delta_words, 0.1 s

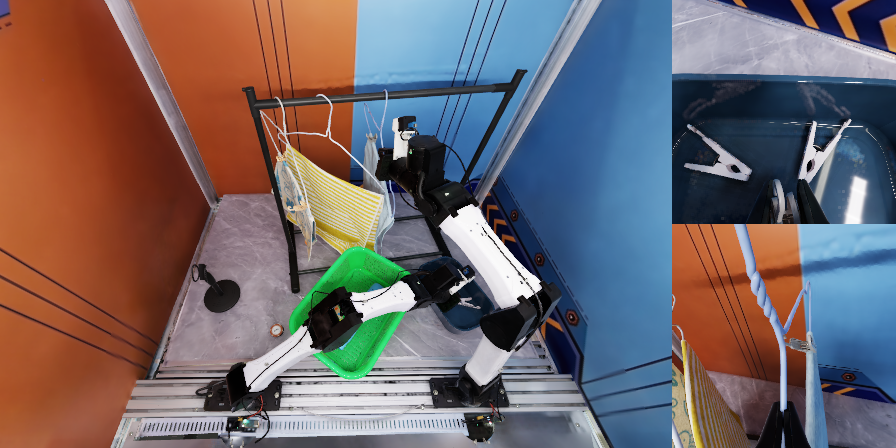R 120 431 603, -33 18 93, 94 15 31, 3. L 374 828 403, 70 65 29, 40 -2 -92, 18. Camera 877, 0 77 64, 100 0 0

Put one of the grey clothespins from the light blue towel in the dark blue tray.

R right 0 tipaway 0 close 3 L right 3 up 7 away 11 tipaway 2 ccw 1 tipright 2 close 14
